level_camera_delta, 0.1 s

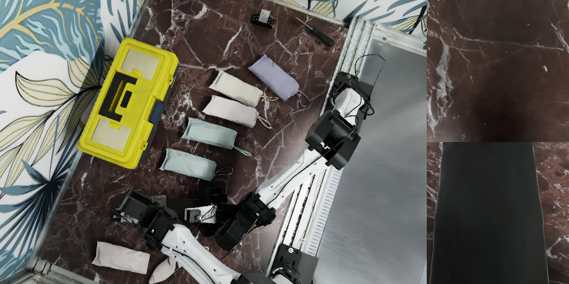R -48 865 -110, -76 65 4, 2 -3 100, 93. L -199 863 -117, -37 93 -2, -2 2 100, 55. Camera 909, 0 99 11, 100 0 0

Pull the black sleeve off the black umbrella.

R500503494497497501501 L500500500500500500460
